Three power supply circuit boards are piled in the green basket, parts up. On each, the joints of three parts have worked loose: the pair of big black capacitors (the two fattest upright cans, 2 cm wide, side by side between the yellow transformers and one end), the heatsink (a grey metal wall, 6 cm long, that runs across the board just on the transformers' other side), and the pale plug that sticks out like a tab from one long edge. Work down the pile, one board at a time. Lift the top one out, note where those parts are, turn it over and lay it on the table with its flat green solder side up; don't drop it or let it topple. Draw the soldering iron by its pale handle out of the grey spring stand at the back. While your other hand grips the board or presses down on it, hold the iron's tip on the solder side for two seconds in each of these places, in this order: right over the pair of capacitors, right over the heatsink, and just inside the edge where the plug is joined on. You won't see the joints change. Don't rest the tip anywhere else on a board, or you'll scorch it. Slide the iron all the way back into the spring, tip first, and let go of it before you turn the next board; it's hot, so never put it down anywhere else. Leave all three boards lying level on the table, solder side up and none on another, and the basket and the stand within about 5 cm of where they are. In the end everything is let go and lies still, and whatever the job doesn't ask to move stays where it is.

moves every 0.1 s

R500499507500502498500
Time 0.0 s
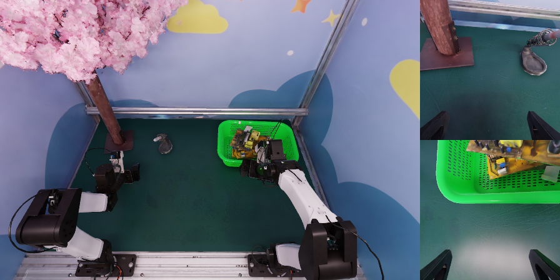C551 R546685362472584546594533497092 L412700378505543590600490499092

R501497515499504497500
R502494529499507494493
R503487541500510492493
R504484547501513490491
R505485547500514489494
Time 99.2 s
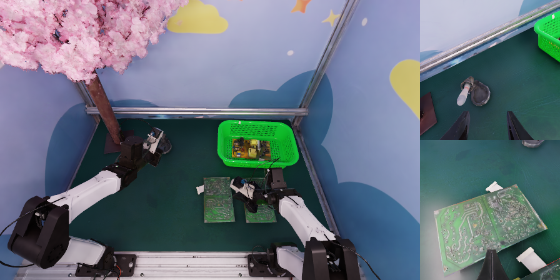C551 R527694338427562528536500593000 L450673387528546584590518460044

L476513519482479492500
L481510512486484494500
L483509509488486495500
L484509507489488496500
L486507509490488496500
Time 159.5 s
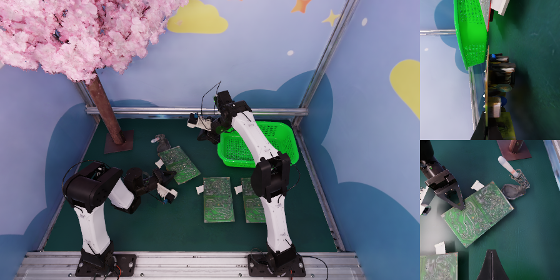C551 R490666389433573508505494600000 L466703371578523558482597487002

R499515498494494501500 L499505498
R500513494493496502500 L499505498
R500510494493498502500 L499505498
R499509495493499503500 L499504498
R499509495493499503500 L499503498
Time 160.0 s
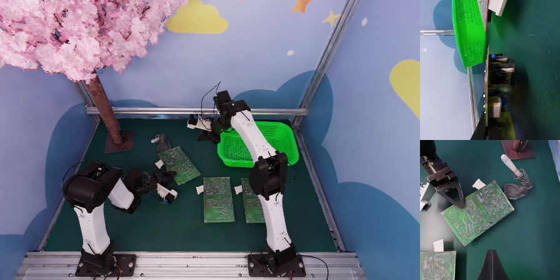C551 R490667388432574505501495600000 L466703370578524558481597486002

R499509496494499502500 L500503498
R500510497495499501500
R500508497496500500500
R500504498
hold
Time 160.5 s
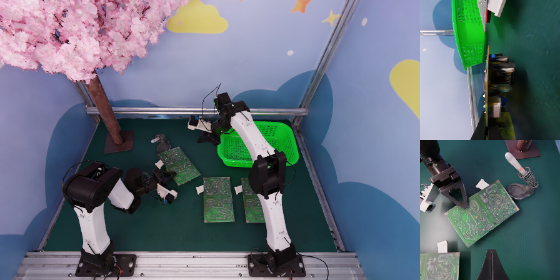C551 R490669388431573501501500600000 L466704370578524558481597486002

hold
hold
L500501500499500500540
L500501500499500500540
L500502500499500500539
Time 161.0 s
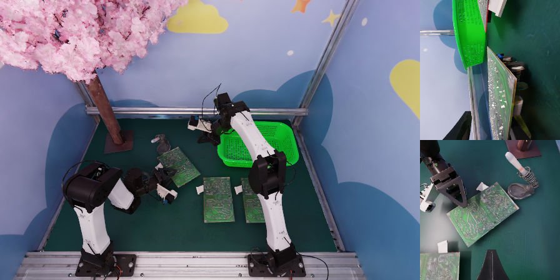C551 R490669387431573500501500600000 L466703370578523558481597486044

L500502500499500500515
L500502500499500500507
L500503500
L500503499
L500503500
L494503495
L488502491
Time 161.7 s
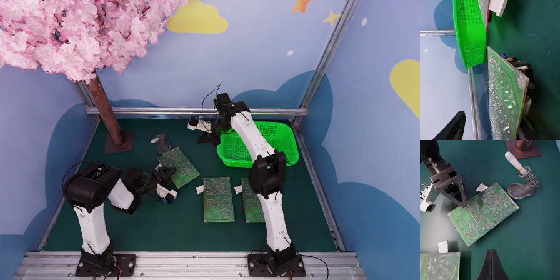C551 R490669387431573500501500600000 L465703370578523558481597486055

R498503500501499501500 L478500484498499500509
R496508500501498501500 L472496480499499499509
R492516499501496503500 L477484488498496495506
R487518500503494505500 L484477498496492491500
R483522499503492507500 L491473507492488488500
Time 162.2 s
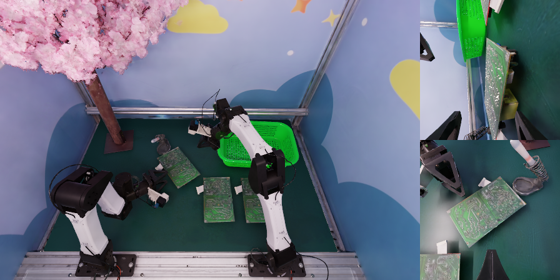C551 R490678387432573497500505600000 L457701366576523561486597480064

R480521501504491509500 L491475511487485485500
R478522501505490510500 L489478514483482484500
R476528500504490510500 L488482515481480484500
R477533499503490509500 L488484516480479484500
R477534499503490509500 L488483517480479484500
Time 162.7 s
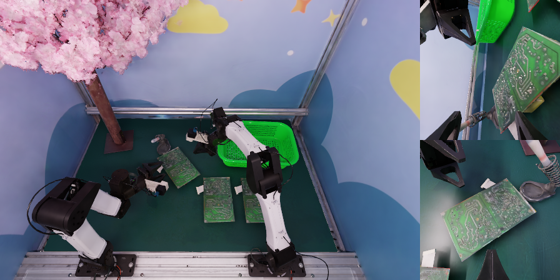C551 R485688386427567492492503600000 L453691370566520572509593465064

R480526500503491508500 L487484518480479483500
R483519500503492507500 L487485518480478483500
R487509499503494506500 L487488517480478483500
R490504499502496504500 L487489516480478484500
R492502498502496503500 L486489516480478484500
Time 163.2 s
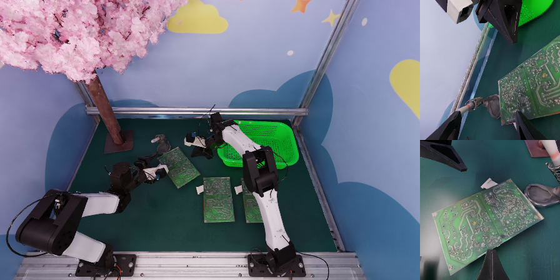C551 R482694386424564489487502599000 L451684376553524582536580453064

R493502498501497503500 L486489516481478484500
R494502498501497503500 L486491516481478484500
R494502498501497502500 L486492515481478484500
R495503497500497502500 L485493514482478484493
R496503498 L485492513482478483493
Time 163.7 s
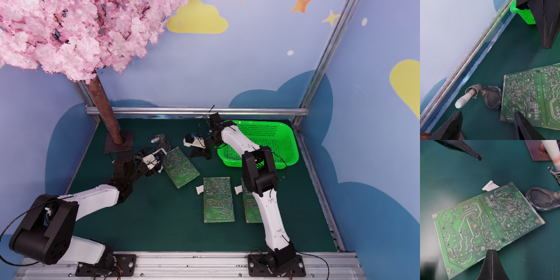C551 R480694386423563488485501599000 L447681382538534586562560449060

R498501499 L486492512483478483492
R500498501 L486492512483478484500
R500496501 L487494511484478484494
R500497502 L487497511483478484500
R500497502 L487501511483479484493
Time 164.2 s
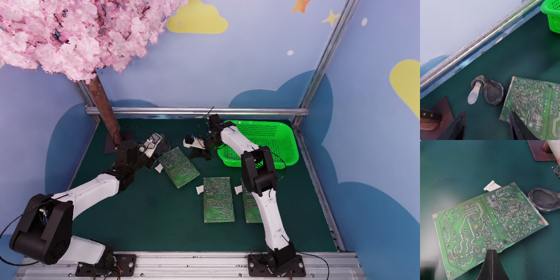C551 R480695385423562487484501599000 L444677388525543587583536458050

R500497502 L487505511482479485495
R501498501 L486506511481479485494
L486505509482479486500
L489504505486484490500
L488505503488485492495
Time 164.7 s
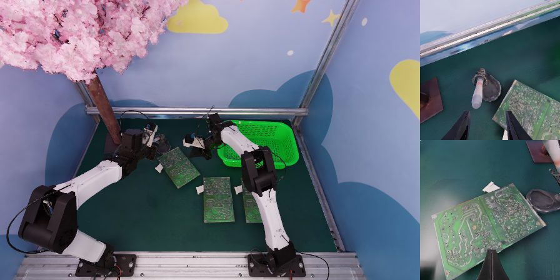C551 R479694386423562487484500599000 L443677392517556581595514470042

L487505503489486492495
L487503506489485492500
L488500506491487494500
L489499505492488494500
L489500504492489494500
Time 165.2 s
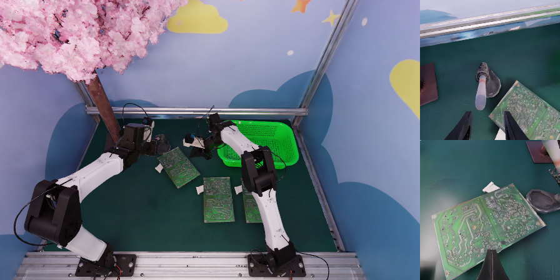C551 R479694386423562487484500599000 L441678394513563577598502482039

L489501503494491496500
L491501501496493499500
L493500499497496500500
L494499500498497501500
L495497501499497501500
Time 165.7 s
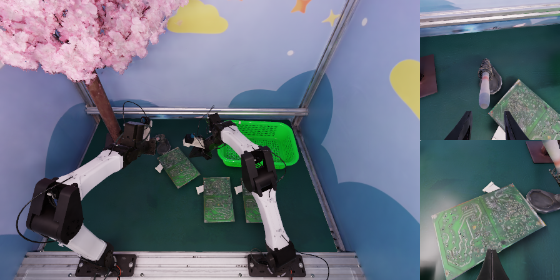C551 R479694386423562487484500599000 L440679394512566574599498487038

L495497502
L495497502
L496499501
L497500501
hold
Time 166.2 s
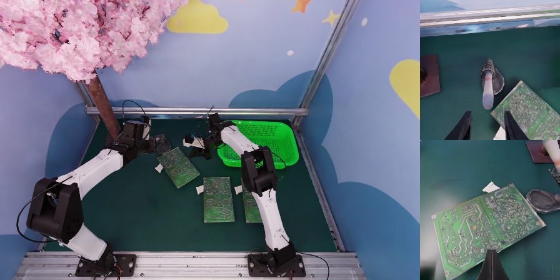C551 R479694386423562487484500599000 L439678395509567574599499489038

hold
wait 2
R496506500 L501504502501500500500
R493512499 L501509505502500500500
R488522499 L502516512
R484531498 L502521517503501500500
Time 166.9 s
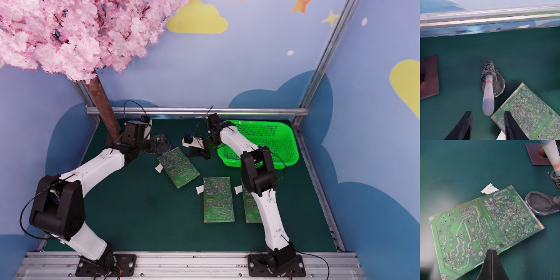C551 R478695386422561488483498599000 L439680397509566575599499489038

R487532497 L501519514
R490532498498502498500 L502515514
R494527500499502498500 L503511514
R495525501499502498500 L504512515
R496523501499502497500 L504508513
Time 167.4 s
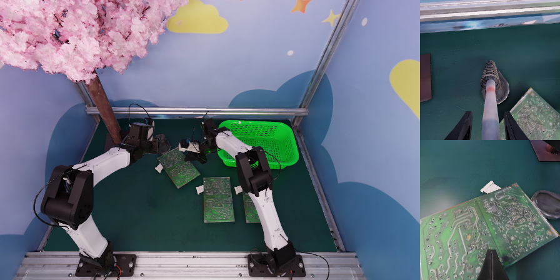C551 R473702385422561487483499598000 L439689402508567574600499490038

R498522499498502496500 L504502513503502500500
R501520498498502496500 L504498512504502499500
R503519499498502496500 L504498512504502499500
R503520498498502496500 L504502511503502500500
R504520498498502495500 L505503510502502500500
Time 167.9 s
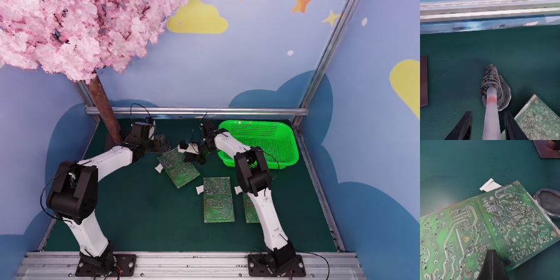C551 R473704385422561487483499599000 L439691405508566575600499491038

R504521498498502495500 L505503510502502500500
R504519498498502495500 L504500508502502500500
R503518498498502496500 L503498506503502500500
R503518498498502496500 L503497504503502500500
R503517498498502496500 L503497503502502500500
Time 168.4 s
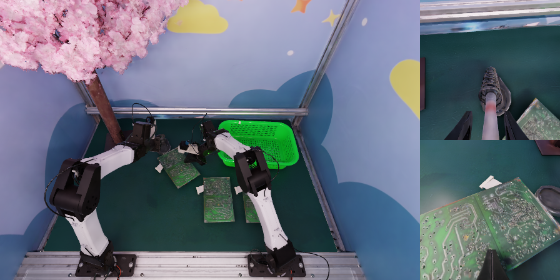C551 R473705385423562487483500599000 L440691407508566575600499491038

R503516498498502496500 L503498502
R503516498498501496500 L503498502
R502513498499501497500 L503498502
R502510499 L502499501
R502510499 L502499501
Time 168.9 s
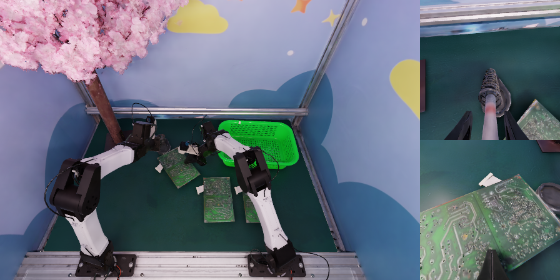C551 R473706385423562488484500599000 L440691408508565576600499490038

R502510498499501497500
R503510498499501497500
R503510497499500497500
R503509497498500496500
R503509497498500496500
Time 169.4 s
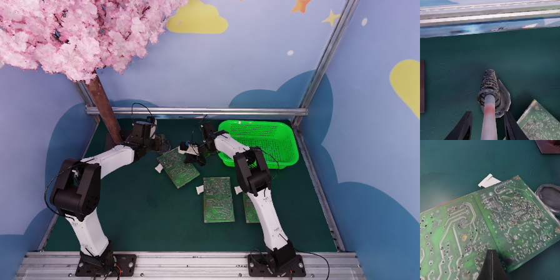C551 R473706385422561488484500599000 L440691408508565576599499490038

R503509497499500496500
R503509498499500497500
R503509498499501497500
R503508498499501497500
R503508498499500497500
R503508498499500497500
R503508498499500497500
R503508498499501497500
R503508498499501497500
R503508498499500497500
R503508498499500497500 L500501500500500500462
R503508498499500497500 L500501499500500500462
R503508498499501497500 L500501499500500500485
R503508498499501497500 L500501499500500500487
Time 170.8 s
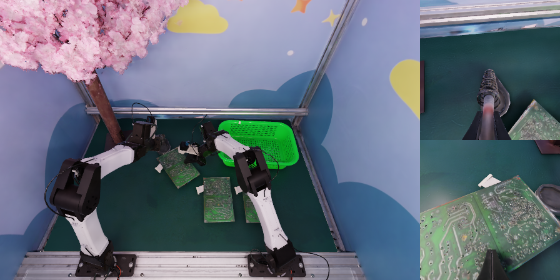C551 R473706385422561488484500599000 L440691408509565576599499489014

R503508498499500497500 L500501499500500500487
R503508498499500497500 L500501499500500500487
R503508498499500497500 L499496493
R503508498499501497500 L499491487
R503508498499501497500 L497481475
R503508498499500497500 L496471463
R503508498499500497500 L495463456
R503508498499500497500 L495461455
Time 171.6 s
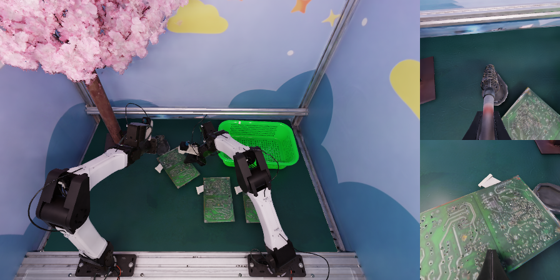C551 R473706385422561488484500599000 L438683399509565576599499489014

R503508498499501497500 L496464456
R503508498499501497500 L496466456
R503508498499500497500 L497470458499501501490
R503508498499500497500 L498475459499502503490
R503508498499500497500 L503486465499508508490
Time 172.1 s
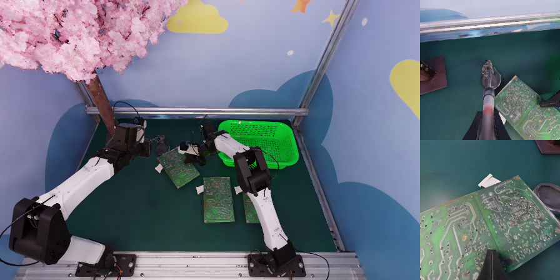C551 R473706385422561488484500599000 L438669385511563577599499486014

R503508498499501497500 L508496471499513513490
R503508498499501497500 L511502475499518517490
R503508498499500497500 L513503478500520519490
R503509498499500497500 L513500478502522519490
R503508498499500497500 L514497479503523519490
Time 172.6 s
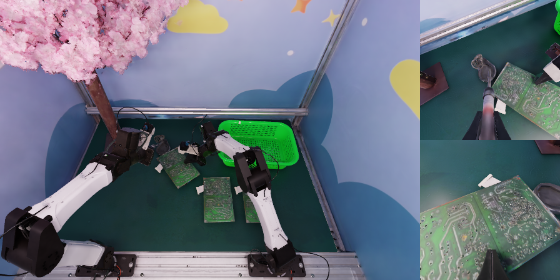C551 R473706385422561488484500599000 L443669378515565574592518465014

R503508498499501497500 L515496479503524519490
R503508498499501497500 L516497479503524519490
R503508498499500497500 L516497478503524519490
R503508498499500497500 L516497478503524519490
R503508498499500497500 L515497478503524519490
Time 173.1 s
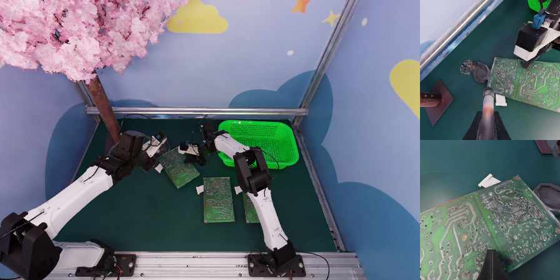C551 R473706385422561488484500599000 L449669372521567571572538442014

R503508498499500497500 L515497479503524519490
R503508498499501497500 L515496479503524519490
R503508498499501497500 L516493480503524518490
R503509498499500497500 L516490480504525518490
R503508498499500497500 L516488481504524517490
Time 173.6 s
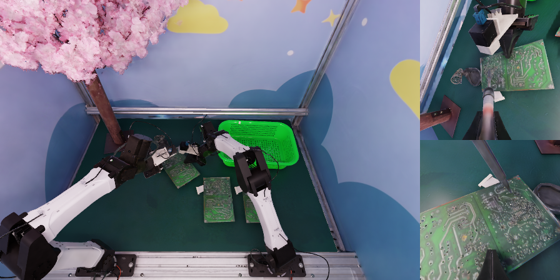C551 R473706385422561488484500599000 L455670366525572565542552426014

R503508498499500497500 L516488481504524517490
R503508498499501497500 L515490481504524517490
R503508498499501497500 L514491482504524518490
R503508498499500497500 L514493482503524518490
R503508498499500497500 L514494482503524519490
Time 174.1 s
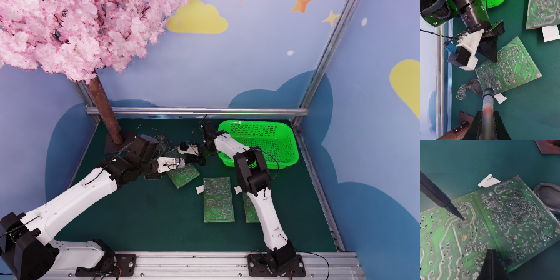C551 R473706385422561488484500599000 L462668361529575559506560421014

R503508498499500497500 L514497482503523519490
R503508498499501497500 L512500482502523519490
R503508498499501497500 L511501483502522519490
R503508498499500497500 L508505489502517516490
R503508498499500497500 L506508494502513512490
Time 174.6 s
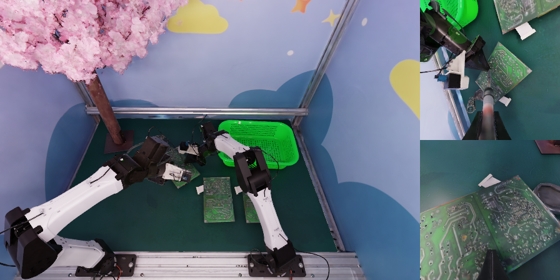C551 R473706385422561488484500599000 L468668356529579554473561425014

R503508498499500497500 L504510498501509509490
R503508498499501497500 L502508499501506507490
R503508498499501497500 L502507499501504504490
R503508498499500497500 L502505500501502502490
R503508498499500497500 L502506501
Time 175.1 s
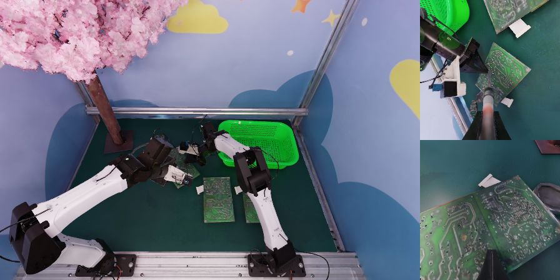C551 R473706385422561488484500599000 L469671357528580552465559428014

R503508498499500497500 L502510501
R503508498499501497500 L501512501
R503508498499501497500 L500509500
R503508498499500497500 L500505499
R503508498499500497500 L499503498
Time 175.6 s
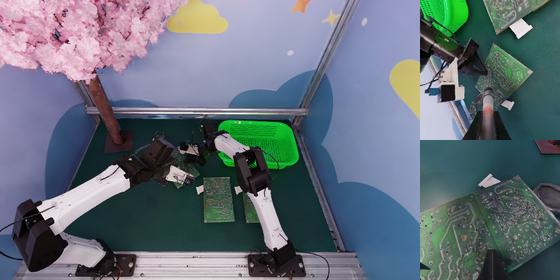C551 R473706385422561488484500599000 L470673358528580552465559428014

R503508498499500497500 L499503497
R503508498499501497500 L499503497
R503508498499501497500 L498504497
R503508498499500497500 L499503497
R503508498499500497500 L499502498
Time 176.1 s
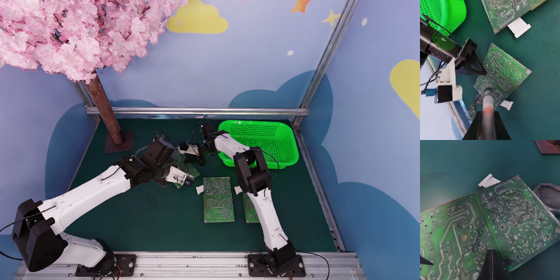C551 R473706385422561488484500599000 L469674357527581552464559427014

R503508498499500497500
R503508498499501497500
R503508498499501497500
R503508498499500497500
R503508498499500497500
R503508498499500497500
R503508498499501497500
R503508498499501497500
R503508498499500497500
R503508498499500497500
R503508498499500497500 L503503504499500501490
R503508498499500497500 L506506508497500502490
R503508498499501497500 L508507509497500502490
R503508498499501497500 L507509509496500502490
R503508498499500497500 L505509507496500502490
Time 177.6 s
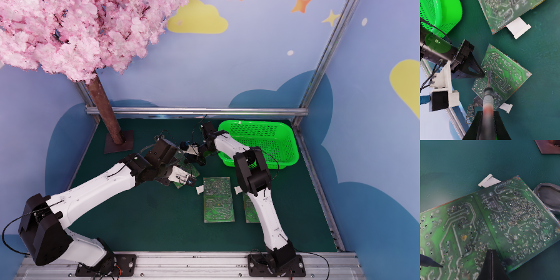C551 R473706385422561488484500599000 L471677359525583550463556426014

R503508498499500497500 L504508506497500501490
R503508498499500497500 L503508506497500501490
R503508498499500497500 L503507505497500501490
R503508498499501497500 L503507504497501501490
R503508498499501497500 L503508503496501501490
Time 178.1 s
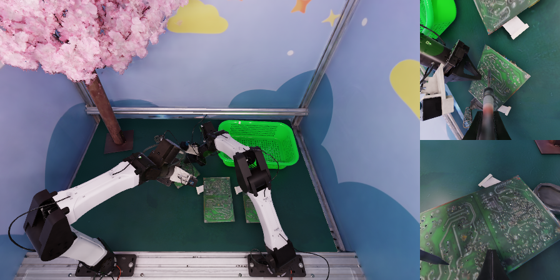C551 R473706385422561488484500599000 L471680359524584548461554425014

R503508498499500497500 L502506503497500501490
R503508498499500497500 L502504503
R503508498499500497500 L502503503
R503508498499501497500 L502502503
R503508498499501497500 L502503503
R503508498499500497500 L502502502
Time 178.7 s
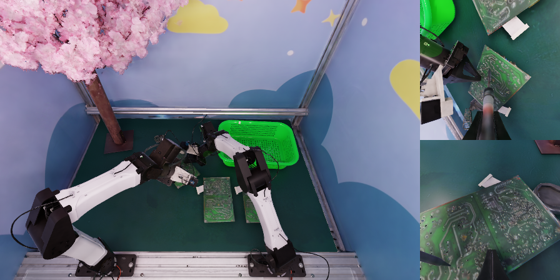C551 R473706385422561488484500599000 L472680360523585548461553425014

R503508498499500497500 L501503501
R503508498499500497500 L499503500
R503508498499500497500 L499503499
R503508498499501497500 L499503499
R503508498499501497500 L499503498
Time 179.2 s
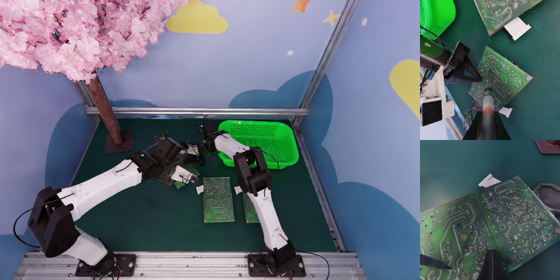C551 R473706385422561488484500599000 L472680360523585547461553424014

R503508498499500497500 L499503498
R503508498499500497500 L499503498
R503508498499500497500 L499502498
R503509498499501497500 L499502498
R503508498499501497500 L499502498
R503508498499500497500 L499502498
R503508498499500497500 L499502498
R503508498499500497500 L499502498
R503508498499501497500 L499502499
R503508498499501497500 L499502499
R503508498499500497500 L499502499
R503508498499500497500
R503508498499500497500
R503508498499501497500
R503508498499501497500
R503509498499500497500
R503508498499500497500
R503508498499500497500
R503508498499501497500
R503508498499501497500
R503509498499500497500
R503508498499500497500 L499488497503501498490
R503508498499500497500 L498474495507501496490
R503508498499501497500 L495463493510500494490
R503508498499501497500 L492452492514500493490
R503508498499500497500 L486453506515500492490
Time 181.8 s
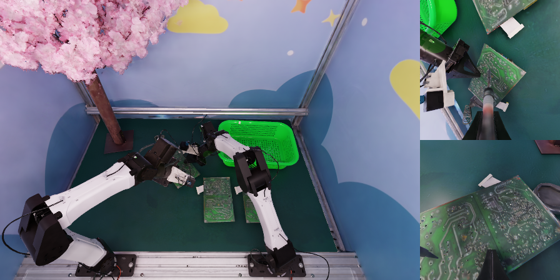C551 R473706385422561488484500599000 L469675357526584548462555425014

R503508498499500497500 L479460518514500493490
R503508498499500497500 L472475529510500496490
R503509498499501497500 L473483532508501498490
R503508498499501497500 L481484530508503498490
R503508498499500497500 L493484522508504498490
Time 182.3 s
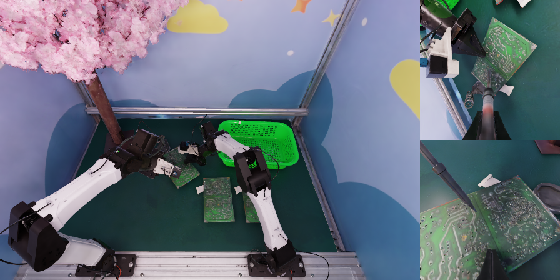C551 R473706385422561488484500599000 L456673364525583550466556424014

R503508498499500497500 L498485521508505498490
R503508498499500497500 L500484522508504498490
R503508498499501497500 L498484524508503498490
R503508498499501497500 L499482524509502498490
R503508498499500497500 L500480521509502498490
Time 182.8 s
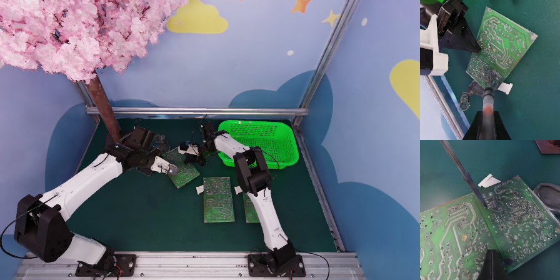C551 R473706385422561488484500599000 L453677367525585546464552423014

R503508498499500497500 L502477519510502497490
R503508498499500497500 L504479519510502498490
R503508498499501497500 L504482518509502498490
R503508498499501497500 L505484519509501498490
R503508498499500497500 L504483519509501498490
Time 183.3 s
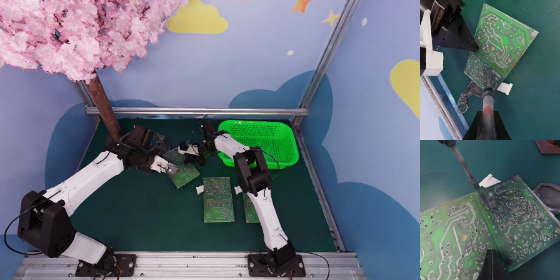C551 R473706385422561488484500599000 L452679369524586544463550422014

R503508498499500497500 L505480518510501498490
R503508498499500497500 L505477518510501498490
R503508498499501497500 L506476517511501497490
R503508498499501497500 L505476516511501497490
R503509498499500497500 L505477515510501497490
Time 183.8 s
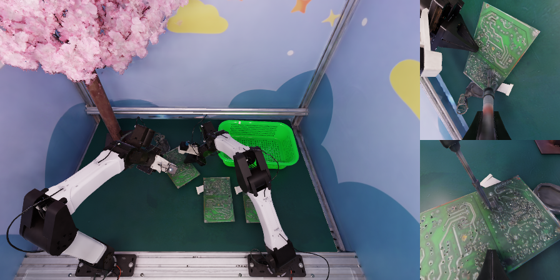C551 R473706385422561488484500599000 L453679370524586544462550422014

R503508498499500497500 L504477515510501498490
R503508498499500497500 L504478514510500498490
R503508498499501497500 L503483510508500498490
R503508498499501497500 L501490505505500499490
R503508498499500497500 L499493502
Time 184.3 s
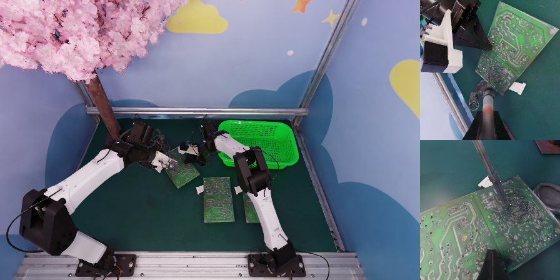C551 R473706385422561488484500599000 L454675373527582550463557427014

R503508498499500497500 L499495500
R503508498499500497500 L498496499
R503508498499501497500 L498498499
R503508498499501497500
R503508498499500497500 L499502499
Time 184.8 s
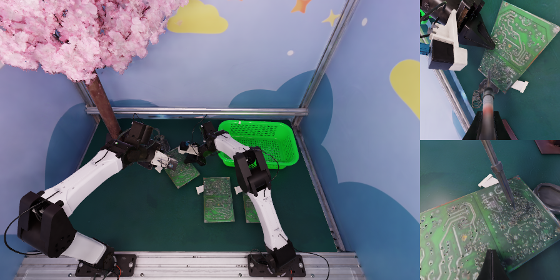C551 R473706385422561488484500599000 L454674374527581552463558428014

R503508498499500497500 L500502500
R503508498499500497500 L500502499
R503509498499501497500 L500502499
R503508498499501497500 L500502499
R503508498499500497500 L500502499
R503508498499500497500 L500502499
R503508498499500497500 L500502499
R503509498499501497500 L501508501498500501490
R503508498499501497500 L502512501496500502490
R503508498499500497500 L503514502496500502490
R503508498499500497500 L503516502495500502490
R503508498499500497500 L503515503496500502490
R503508498499501497500 L503514503496500502490
R503508498499501497500 L503512503496500501490
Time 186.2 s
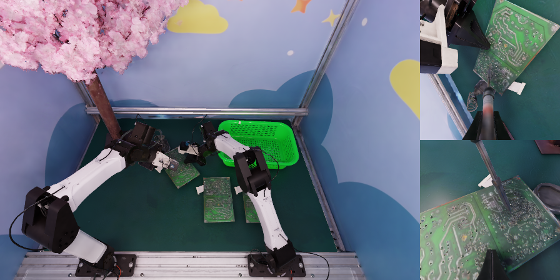C551 R473706385422561488484500599000 L454678374525584549462555426014

R503508498499500497500 L502512502496500502490
R503509498499500497500 L502513501496500502490
R503508498499500497500 L502511500496500501490
R503508498499501497500 L502509500496500501490
R503508498499501497500 L502507500497500501490
